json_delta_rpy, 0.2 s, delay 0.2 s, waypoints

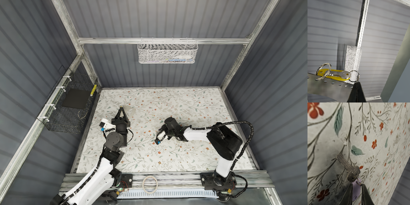R 310 22 21, 42 53 -74, 53 52 67, 14. L 295 246 320, 97 8 21, -22 16 96, 2. Camera -104 78 900, 61 -1 -79, -2 -100 0

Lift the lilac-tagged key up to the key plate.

{"right": {"position": {"x": 2.1, "y": 4.0, "z": 12.0}, "rotation": {"roll": -5.4, "pitch": 15.9, "yaw": 7.7}, "grip": 0.16}, "left": {"position": {"x": 0.0, "y": 0.0, "z": -0.2}, "rotation": {"roll": -0.3, "pitch": -0.1, "yaw": -0.1}, "grip": 0.00}}
